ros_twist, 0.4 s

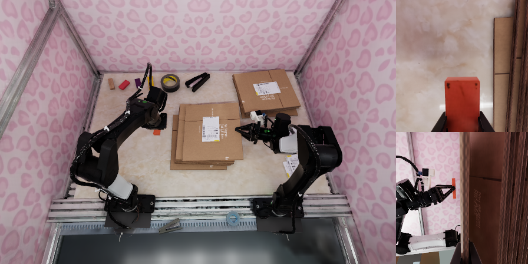R 312 -144 103, 23 96 -14, -3 -13 -99, 6. L 324 217 104, 30 2 -95, 1 -100 -2, 29. Camera -158 34 941, 48 0 -88, 3 -100 1

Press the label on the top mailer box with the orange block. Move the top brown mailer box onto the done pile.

right_twist: {linear: {x: -0.006, y: 0.003, z: -0.020}, angular: {x: 0.14, y: 0.13, z: -0.02}}
right_gripper: {position: 0.000}
left_twist: {linear: {x: 0.001, y: -0.004, z: 0.000}, angular: {x: 0.00, y: 0.00, z: 0.00}}
left_gripper: {position: 0.012}
